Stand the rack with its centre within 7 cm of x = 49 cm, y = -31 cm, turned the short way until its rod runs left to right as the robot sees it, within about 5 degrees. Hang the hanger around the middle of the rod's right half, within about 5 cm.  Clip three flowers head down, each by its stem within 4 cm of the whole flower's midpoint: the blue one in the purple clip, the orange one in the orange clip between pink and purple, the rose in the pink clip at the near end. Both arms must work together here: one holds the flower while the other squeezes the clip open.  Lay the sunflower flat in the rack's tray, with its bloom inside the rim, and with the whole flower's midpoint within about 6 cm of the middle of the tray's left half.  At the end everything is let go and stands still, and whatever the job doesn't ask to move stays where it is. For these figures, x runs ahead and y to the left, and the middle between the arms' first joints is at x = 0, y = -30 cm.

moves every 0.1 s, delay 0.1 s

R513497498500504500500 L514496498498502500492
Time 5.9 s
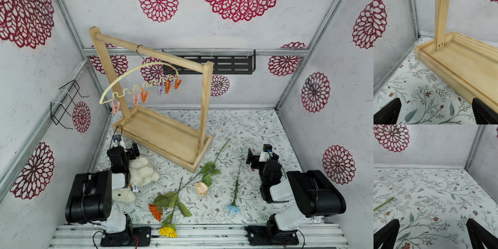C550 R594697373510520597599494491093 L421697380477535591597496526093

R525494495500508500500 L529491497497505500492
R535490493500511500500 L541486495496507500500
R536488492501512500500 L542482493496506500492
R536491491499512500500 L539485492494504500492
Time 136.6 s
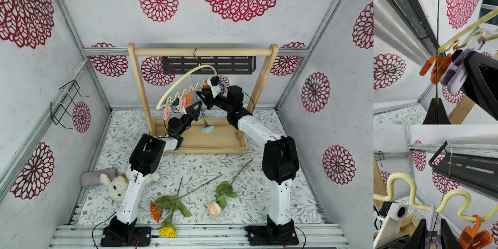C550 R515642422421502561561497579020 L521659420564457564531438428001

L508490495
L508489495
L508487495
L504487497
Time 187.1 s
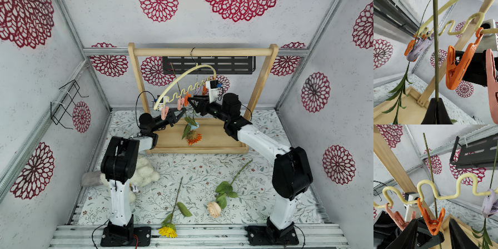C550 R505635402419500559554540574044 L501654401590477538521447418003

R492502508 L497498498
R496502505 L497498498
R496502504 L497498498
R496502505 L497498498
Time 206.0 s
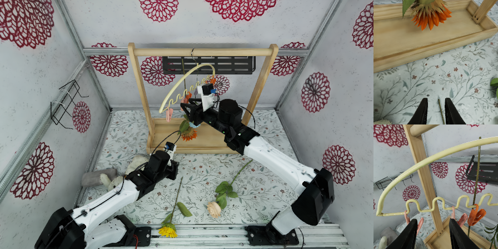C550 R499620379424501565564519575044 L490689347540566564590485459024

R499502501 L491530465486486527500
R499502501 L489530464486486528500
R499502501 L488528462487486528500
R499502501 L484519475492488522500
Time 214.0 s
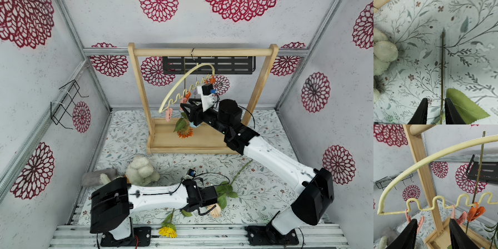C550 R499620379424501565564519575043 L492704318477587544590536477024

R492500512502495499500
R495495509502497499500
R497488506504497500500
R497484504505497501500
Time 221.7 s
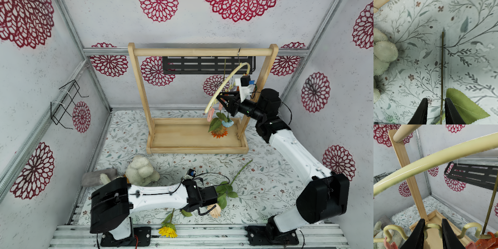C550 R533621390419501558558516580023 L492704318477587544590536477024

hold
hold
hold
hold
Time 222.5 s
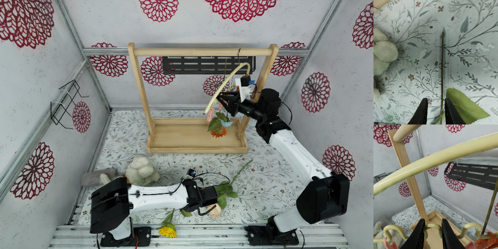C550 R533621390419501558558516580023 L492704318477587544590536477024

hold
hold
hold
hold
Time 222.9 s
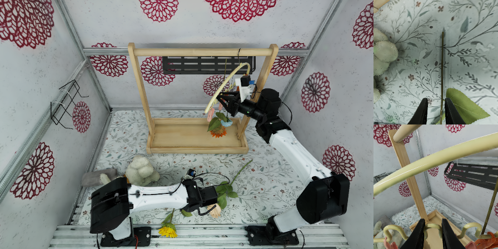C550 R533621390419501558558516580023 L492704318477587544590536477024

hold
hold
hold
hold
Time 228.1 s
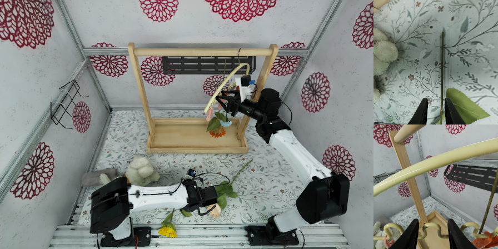C550 R533620390419500558558515580040 L492704318477587544590536477024

hold
R509502493 L499511503
R519502486 L497523507
R529502478499499500507 L497532509500501500500
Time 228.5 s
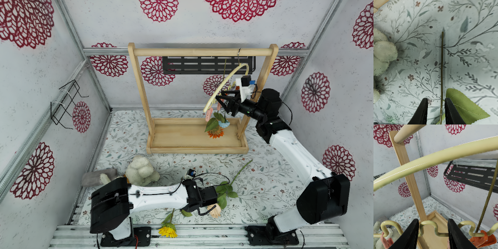C550 R534620389419500559558515580040 L492705318477587544590535476024

R533502473499498500507 L498534511
R525504476498497500500 L502529511
R506516474492493503500 L503526512
R490528473485490507500 L502525512
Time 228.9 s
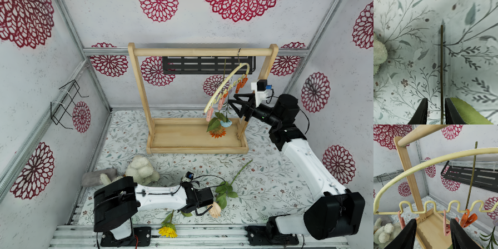C550 R546618382420498560560514579046 L490713319477587543590536475024

R487528479485491506500 L500520510
R484526478484490508500 L499518510
R482523474485490510500 L500516511
R485519477487491509500 L499514509
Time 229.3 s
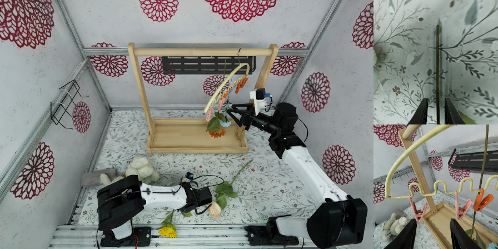C550 R543627375416501554553528580046 L490718321479587544590535474024

R489510485492493506500 L498511507
R495499495497496504500 L498508505
R496499497498498502500 L498506504501500502477
R496501498 L497506504500500502477
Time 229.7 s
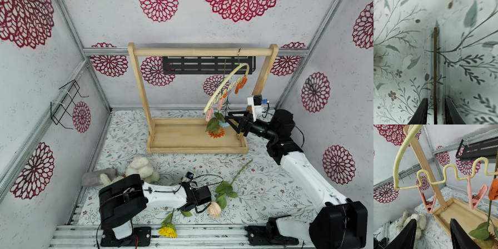C550 R541630371413500550547537581046 L491720322480588544590534474016

R497502499 L496506504500500502493
R497502499 L496506504
R498502499 L496505502
R499502500 L496505501
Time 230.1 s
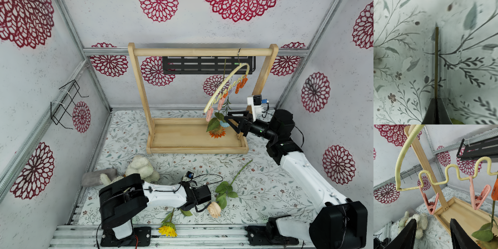C550 R540630370413500549546538580046 L491720323480587544590534474003

R499502500 L496493500
L496483500
L496476500
L497477500
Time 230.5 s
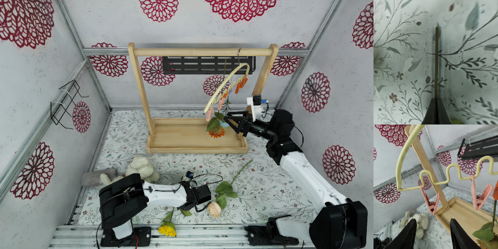C550 R540630370413500549545538581046 L490720323478587544590535474003

L502473500
L503472501
L504472501
L503473501
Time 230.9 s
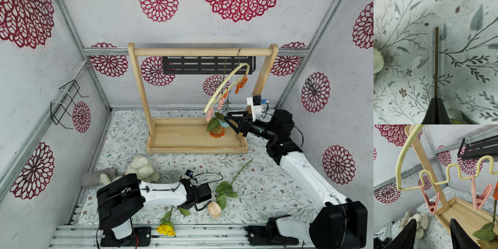C550 R540630370413500549545539580046 L489716323476587543589537474003

L502476500
L502477500
L503477501
L503476501501500497498
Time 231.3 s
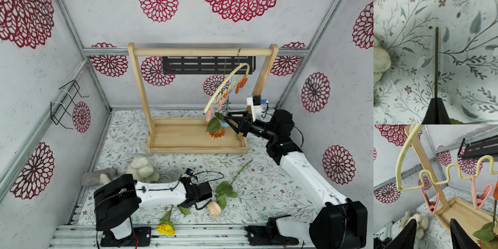C550 R540630370413500549545539580046 L489712323476587543589538474003

L503478501502500497498
L503482501502500497498
L503484501501500497498
L504485500501500497498
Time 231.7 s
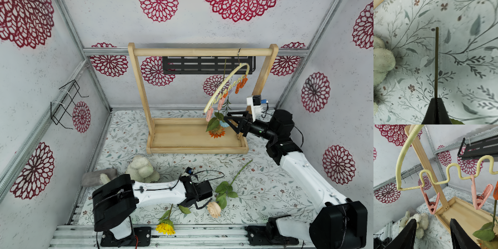C550 R540630370413500549545539580046 L489710323476587543589538474003

L504486500501500497498
L504486501501500496498
L504488500501500497498
L502492500
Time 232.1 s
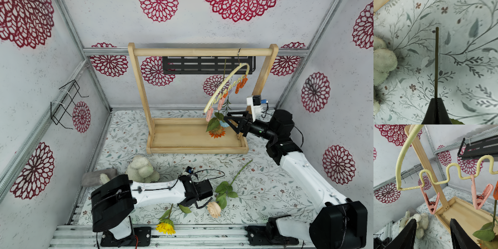C550 R540630370413500549545539580046 L489708323477587544589537474003

L501497499
hold
hold
hold
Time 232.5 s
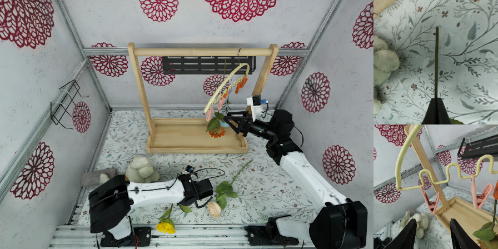C550 R540630370413500549545539580046 L490706323477587544590536474003

hold
L505498514500502499498
L509496528500505499498
L514493541500508500498
L514497532499508500498
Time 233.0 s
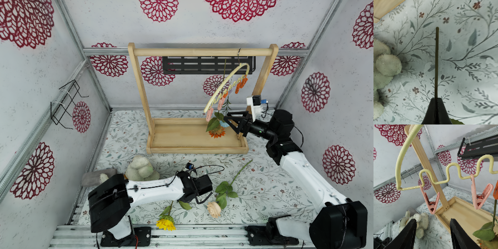C550 R540630370413500549545539580046 L490704328479587544590535474003

L514500532498510501498
L513502534498511502498
L515500542497511501498
L515502531497510500498
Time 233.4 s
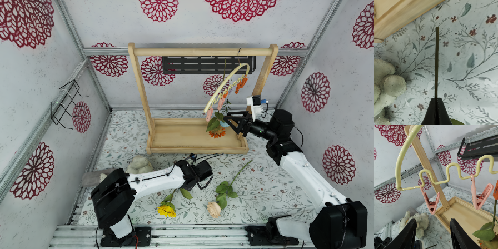C550 R540630370413500549545539580046 L493702339481587546588536468003

L515502530497511500498
L515502533496513500498
L516501542496513499498
L513503532497510499498
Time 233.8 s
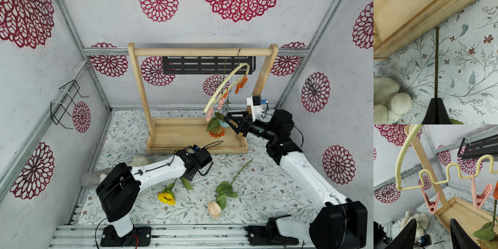C550 R540630370413500549545539580046 L495700349483588545585536461003

L514503531496512499498
L515504533496513499498
L516503543495514498498
L511505533496511498498
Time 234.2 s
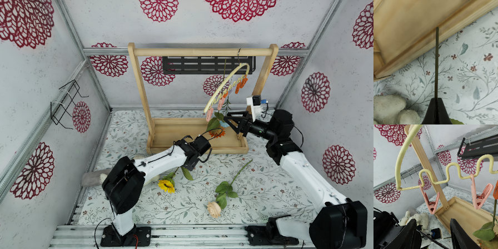C550 R540630370413501549545539580046 L498698360487589545581535453003

L512505533496513498498
L513505534496514498498
L514504544496516498498
L510507533497512498498
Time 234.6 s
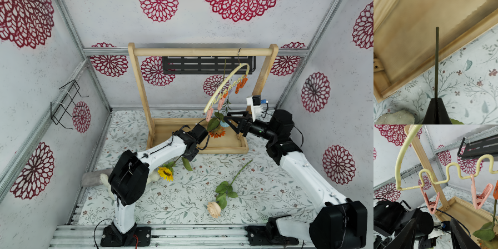C550 R540630370413501549545539580046 L499696371492590544577533445003

L509508531497514499498
L510509533496516499498
L512507544497517498498
L508509534497513497498
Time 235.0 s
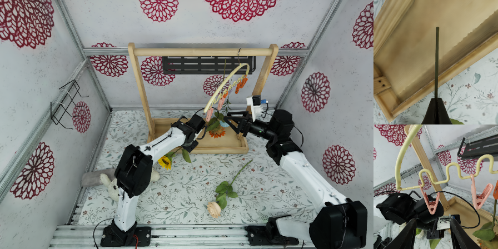C550 R540630370413501549545539580046 L501696382497590543570532437003

L506511532497514498498
L508512533497517498498
L510512543499519497498
L506513532499515498498
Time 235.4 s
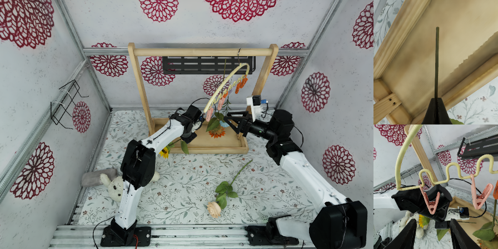C550 R540630370413501549545539580046 L501695394502590543563532429003

L504515532499516498498
L506515534500519498498
L508514541501521497498
L504522543502521497498
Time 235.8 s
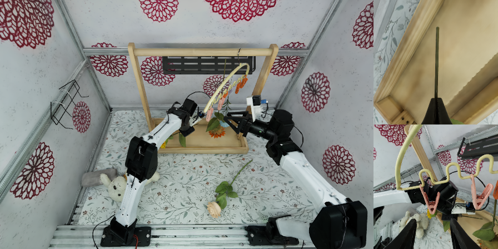C550 R540630370413501549545539580046 L500696405508590543554532422003

L502528541502522497498
L504528532502520497498
L508534522502516497498
L511535513502511496498
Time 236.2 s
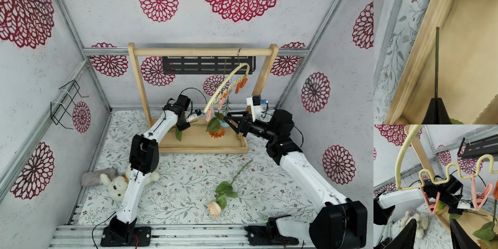C550 R540630370413501549545539580046 L497702416514589542541533415003

L513535510502509495498
L512536508501506495498
L511532509502505495498
L510530508502504495498
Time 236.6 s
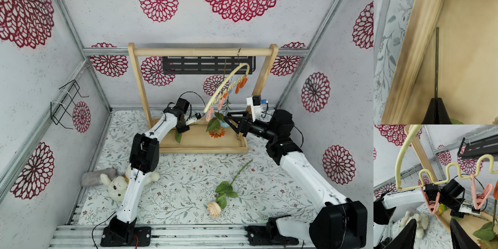C550 R540630370413501549545539580046 L498708417517589542537534413003

L509529507501504496498
L509525507501503496498
L509523507501503496498
L508525505500503496498
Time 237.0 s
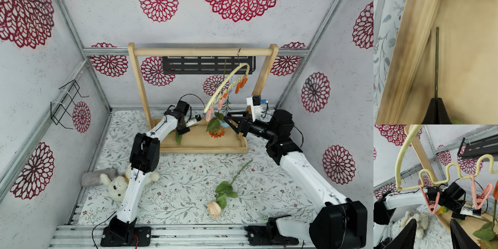C550 R540630370413501549545539580046 L498712418518589543536535413003

L507528504499503496498
L507529503499503496498
L507526503499503497498
L507522503499503497498
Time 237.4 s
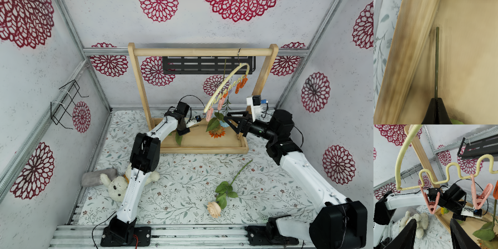C550 R540630370413501549545539580046 L499714418518588543536535414003

L507519503500503496498
L507517504500503496498
L507517503500503496498
L507515503500503496498
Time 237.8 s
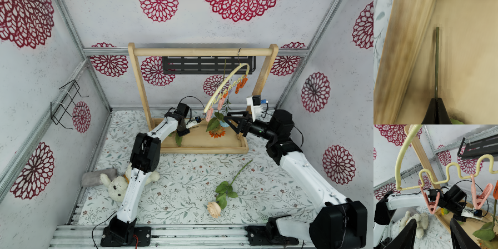C550 R540630370413501549545539580046 L499716418518589543536535413003

L506515502499503497498
L503512501
L501507501
L499504499
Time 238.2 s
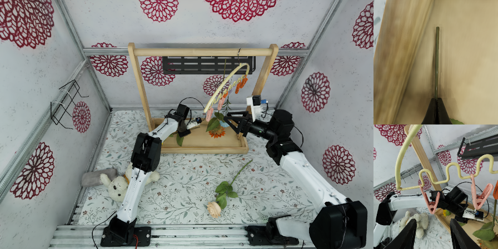C550 R540630370413501549545539580046 L501719419522588543535534413003

L499503499
L499503498
L499503498
L499503498
L499503499
L499503499
L499503498
L499503498
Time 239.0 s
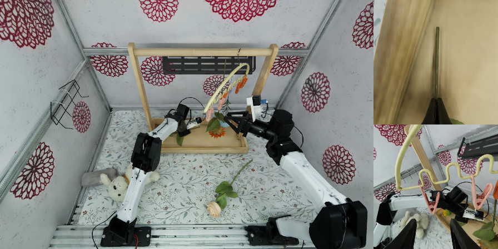C550 R540630370413501549545539580046 L501719419523588543535534413003

L499503498
L499502498
L499502498
L499502498
L499502498
L499502498
L499502498
L499502499
hold
L499500499500499500523
L499499499500500500523
L496487494500500500519
L495472489
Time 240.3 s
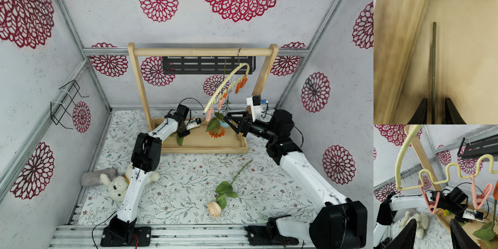C550 R540631370413501549545539580046 L500720419522588541535533412025

L493455483
L492437479
L497431475503499496500
L503429471505498491500
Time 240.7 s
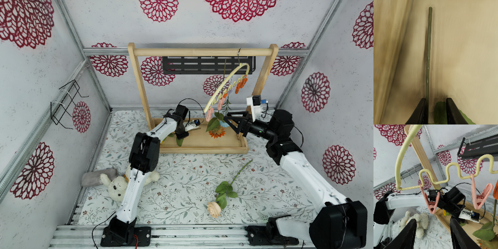C550 R540631370413501549545539580046 L497717412519592535534527410028

L507432469505497489500
L515441468505496487500
L520450467505496486500
L525458463504496486500
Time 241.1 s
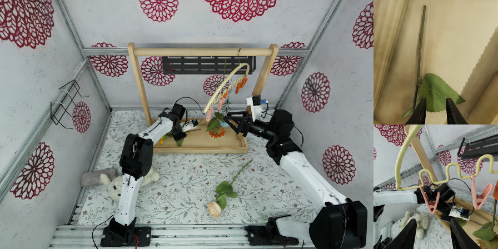C550 R540631370413501549545539580046 L494708400521593531539522410028

L525460476506497487500
L526459480508496487500
L527461479508494488500
L528464471507494489500
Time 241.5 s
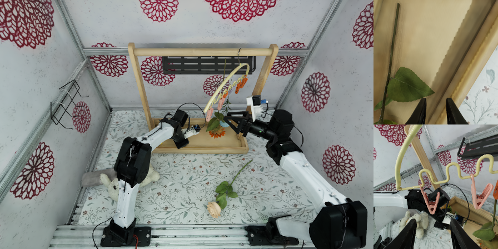C550 R540631370413501549545539580046 L498708388524594526543514411028

L526462480508495490500
L528465483509494492500
L528469483509492494500
L529473477508491496500
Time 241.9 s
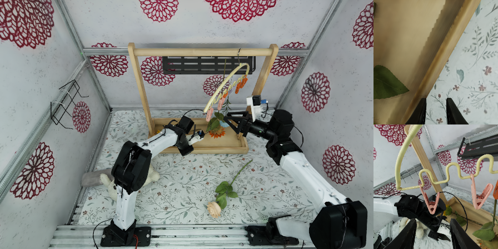C550 R540631370413501549545539580046 L504708377524594524546510412028

L525472483508493495500
L526472485508492496495
L527474485507491498495
L530477481506490500500
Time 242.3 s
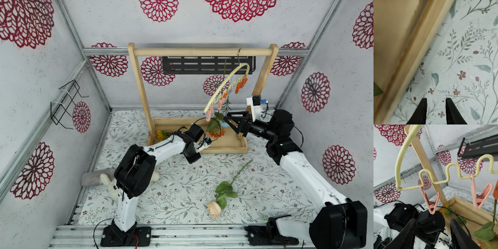C550 R540631370413501549545539580046 L511710367521595523550510414025

L527477485506492499500
L530480488506491499500
L531486488504490500500
L535491485503489502500
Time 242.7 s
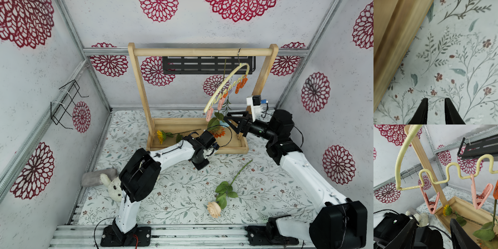C550 R540631370413501549545539580046 L519709359516596522553511416023

L529490487503491501500
L530487485502491500500
L531485486502489500500
L537485485501488499500
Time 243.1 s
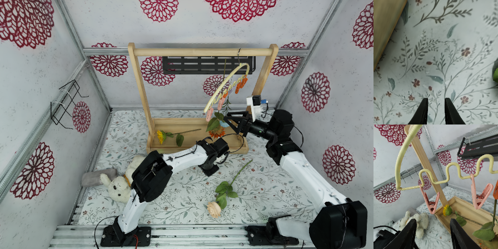C550 R540631370413501549545539580046 L528712352508598520557511419023

L530486487502491499500
L529486482501491498500
L529483481499490497500
L536481482499489496500
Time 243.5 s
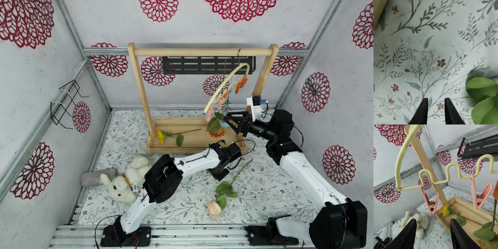C550 R540631370413501549545539580046 L538713346505598517563510423023

L531482484500491495500
L526482482499492495500
L521482483498493495500
L523481487499493494500
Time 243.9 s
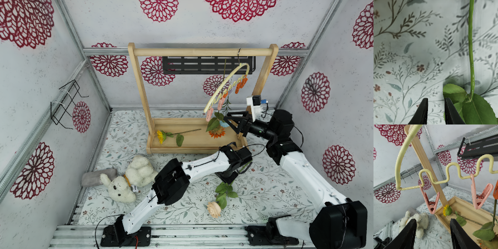C550 R540631370413501549545539580046 L546712341504599514569508428023

L522481488499494493500
L519482489500495494500
L517482490500496494500
L516482492501497494500
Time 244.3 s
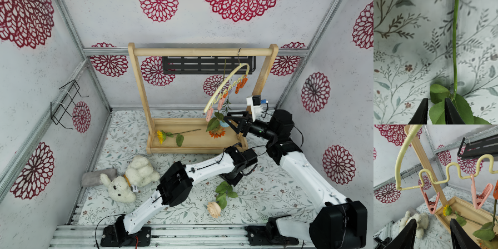C550 R540631370413501549545539580046 L550711338505599512572505431023

L515483492501497494500
L516483493501497494500
L517483493501498494500
L515483494501498494500
